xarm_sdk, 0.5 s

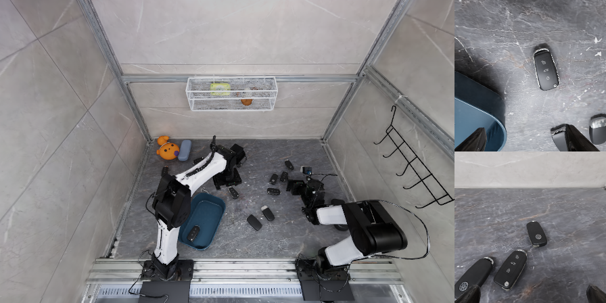R 377 -282 99, 93 -1 -36, -1 -100 1, 91. L 319 68 125, 5 -4 -100, 26 -96 5, 67. Camera -118 71 887, 65 0 -76, 0 -100 0
right.set_servo_cartesian([377.0, -281.9, 99.3, 178.3, -68.9, 1.2])
right.set_gripper_position(850)
left.set_servo_cartesian([319.1, 68.1, 125.5, 177.1, -2.4, 15.4])
left.set_gripper_position(632)

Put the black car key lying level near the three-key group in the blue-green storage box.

right.set_servo_cartesian([377.0, -281.9, 99.4, 178.3, -69.0, 1.1])
left.set_servo_cartesian([343.9, 36.2, 30.3, 180.9, 0.4, 32.3])
left.set_gripper_position(635)
